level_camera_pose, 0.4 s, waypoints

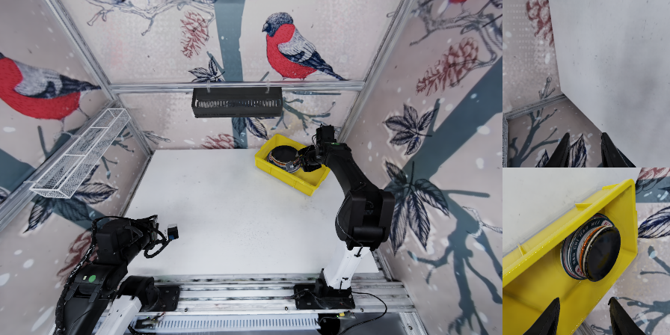R 220 605 545, -26 79 55, -34 -61 72, 50. L -355 620 267, -1 57 82, 0 82 -57, 30. Camera 795, -1 77 64, 100 1 0
R555651386474579555466439572050 L411655317499557582500582443030

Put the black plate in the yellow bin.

R556650385474579555466439572050 L411655317499557582499582443031
